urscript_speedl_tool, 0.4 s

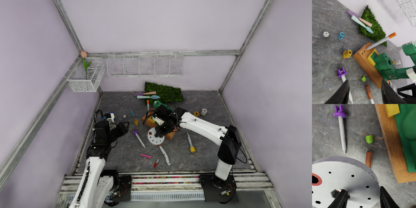R 25 736 360, -31 95 7, 80 22 56, 46. L -188 676 385, 35 49 80, 77 -64 5, 46. Camera 888, 0 78 63, 100 0 0

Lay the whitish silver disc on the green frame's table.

speedl(in_tool([0.064, -0.033, 0.024, 0.05, 0.07, 0.03]), a=5) # right
rq_move(255) # right
speedl(in_tool([-0.045, 0.076, -0.017, -0.48, -0.24, -0.23]), a=5) # left
rq_move(148) # left
